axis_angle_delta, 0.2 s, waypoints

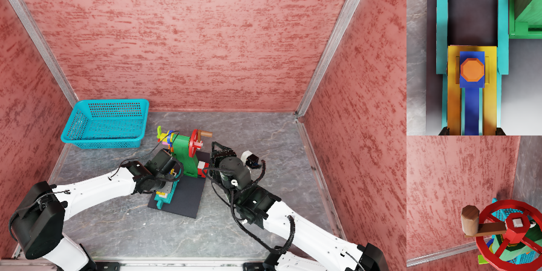R 305 -106 282, 93 28 -23, -26 5 -97, 36. L 294 75 89, 44 -10 -89, -23 -97 0, 32. Camera -123 -66 882, 63 -1 -78, 0 -100 1

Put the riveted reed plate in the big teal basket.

right rotation: -0.67 0.74 -0.06 0.1; gripper: 3.6
left position: 0.3 -0.2 -0.1; rotation: -0.45 -0.82 0.37 0.7; gripper: 2.7
